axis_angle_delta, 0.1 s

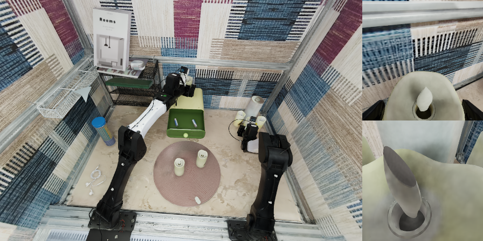R 567 -401 31, 89 -28 -36, -30 -95 0, 63. L 639 10 301, 88 -41 -23, -42 -91 1, 86. Camera -99 6 817, 66 3 -75, 7 -100 1

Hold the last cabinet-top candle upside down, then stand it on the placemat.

right gripper: 6.2
left rotation: 0.44 0.90 -0.02 0.1; gripper: 8.2
